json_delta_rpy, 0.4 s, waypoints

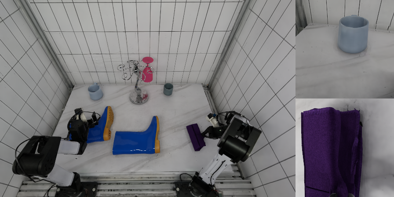R 281 -405 50, 22 56 -80, 16 -83 -53, 8. L 386 322 116, 95 19 -23, 20 -98 4, 93. Camera -122 -60 882, 64 0 -77, -1 -100 0

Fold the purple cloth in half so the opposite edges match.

{"right": {"position": {"x": 1.6, "y": -3.9, "z": 3.8}, "rotation": {"roll": -2.0, "pitch": -0.8, "yaw": -0.2}, "grip": 0.00}, "left": {"position": {"x": 0.0, "y": 0.1, "z": 0.0}}}
